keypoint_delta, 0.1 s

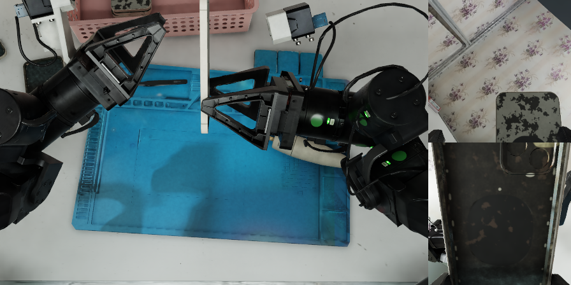R 1 546 240, -99 -10 13, 1 78 63, 70. L -66 519 310, 79 -32 52, 11 -77 -63, 86. Camera 859, 0 95 32, 100 0 0

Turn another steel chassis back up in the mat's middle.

R500500500500532526500469474 L507501496501496492505503498
